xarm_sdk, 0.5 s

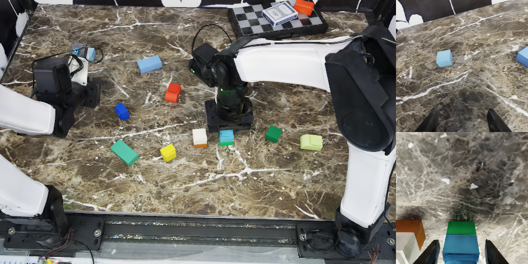R 245 -57 36, -1 -1 -100, 13 -99 0, 49. L 376 302 65, 87 2 -49, -9 -97 -21, 55. Camera -152 -1 689, 52 2 -86, 3 -100 0
right.set_servo_cartesian([245.2, -57.4, 36.4, 179.8, 0.5, 7.4])
right.set_gripper_position(451)
left.set_servo_cartesian([375.5, 302.4, 65.0, -156.8, -57.8, -25.5])
left.set_gripper_position(502)

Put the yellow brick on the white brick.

right.set_servo_cartesian([245.9, -56.7, 80.7, 182.3, 1.1, 7.2])
right.set_gripper_position(461)
left.set_servo_cartesian([295.4, 232.8, 81.1, -142.6, -22.0, -72.8])
left.set_gripper_position(499)
